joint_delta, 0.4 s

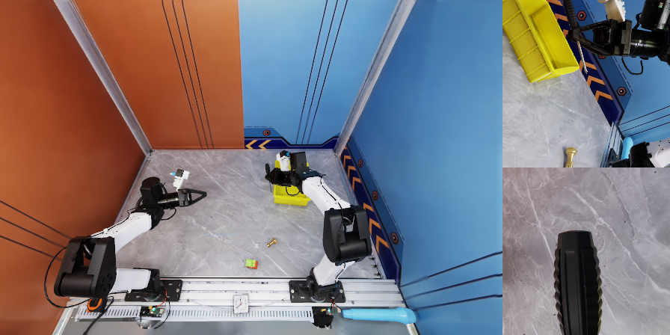R joints 10 95 68 -20 -32 20, 415 -140 171, 48 62 -62, 23 -77 -59, 16. L joints -3 78 34 25 69 -41, 300 132 208, 30 -94 -13, -47 -26 84, 44. Camera -132 -68 881, 65 1 -76, 1 -100 -1

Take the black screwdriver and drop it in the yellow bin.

R449702810164743332484 L509505483483525512501
